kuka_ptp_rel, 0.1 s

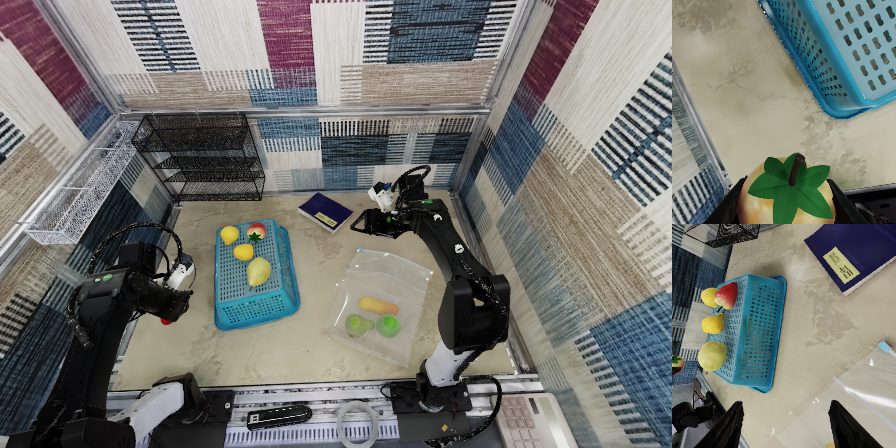R joints 6 96 84 -46 -43 8, 394 -155 219, 32 71 -63, 29 -70 -65, 60. L joints 9 62 61 -73 -2 31, 206 342 176, 25 8 -96, -35 -92 -17, 53. Camera -110 -75 883, 62 -1 -79, -4 -100 -2

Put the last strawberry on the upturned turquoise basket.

L: PTP_REL {A1 -2.06, A2 1.18, A3 1.34, A4 -0.33, A5 -0.42, A6 -1.13}
L: GRIP(48.4)
